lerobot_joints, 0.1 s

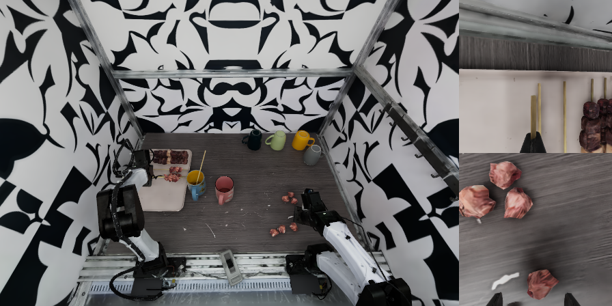R joints 8 48 24 -43 8 17, 190 -301 49, 41 -8 -91, -19 -98 0, 52. L joints 13 98 60 -20 -18 -76, 386 446 74, 41 40 -82, 90 -3 44, 3. Camera -128 41 909, 62 -2 -78, -2 -100 1
{"right_j1.pos": 8.1, "right_j2.pos": 48.1, "right_j3.pos": 24.3, "right_j4.pos": -43.3, "right_j5.pos": 7.9, "right_j6.pos": 17.4, "right_grip.pos": 55, "left_j1.pos": 13.3, "left_j2.pos": 97.6, "left_j3.pos": 59.9, "left_j4.pos": -19.9, "left_j5.pos": -18.1, "left_j6.pos": -75.9, "left_grip.pos": 3}

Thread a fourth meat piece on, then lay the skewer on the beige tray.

{"right_j1.pos": 7.8, "right_j2.pos": 48.6, "right_j3.pos": 24.1, "right_j4.pos": -43.1, "right_j5.pos": 7.9, "right_j6.pos": 17.3, "right_grip.pos": 55, "left_j1.pos": 13.8, "left_j2.pos": 100.8, "left_j3.pos": 58.1, "left_j4.pos": -16.3, "left_j5.pos": -17.6, "left_j6.pos": -75.1, "left_grip.pos": 0}
